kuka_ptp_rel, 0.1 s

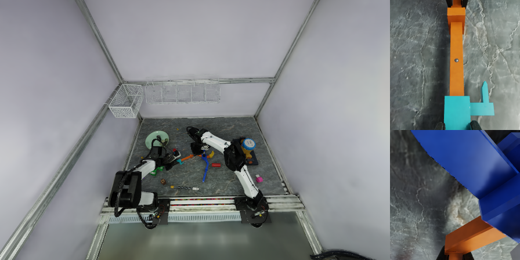R joints 42 134 115 -66 -14 108, 327 46 41, -10 24 -97, -92 -39 -1, 11. L joints -4 81 31 -12 38 53, 268 178 45, 31 -65 -69, -92 -40 -3, 19. Camera -108 38 889, 62 0 -78, -2 -100 -1

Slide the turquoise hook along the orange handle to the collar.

R: PTP_REL {A1 0.00, A2 0.00, A3 0.00, A4 0.05, A5 0.00, A6 0.00}
R: GRIP(0.0)
L: PTP_REL {A1 -0.23, A2 0.48, A3 0.39, A4 0.64, A5 0.33, A6 -0.21}
L: GRIP(0.0)
